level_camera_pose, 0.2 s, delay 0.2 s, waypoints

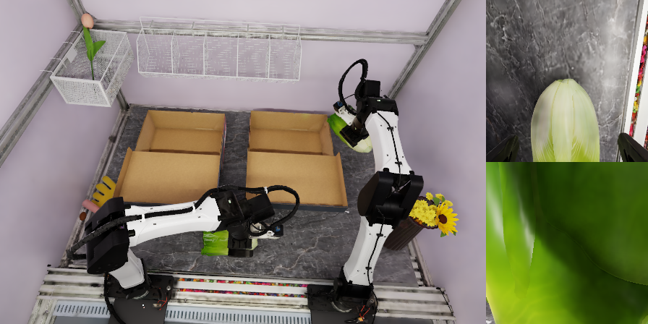R 411 717 592, 27 89 36, 77 -42 47, 64. L 25 801 259, 19 98 8, -6 9 -99, 91. Camera 908, 2 83 55, 100 -2 0
R603679398527589536577458547064 L506700315519598508494509401091

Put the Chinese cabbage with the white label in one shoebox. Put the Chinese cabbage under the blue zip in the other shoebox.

R587679405516588545556454569059 L505700315520598508495509401091
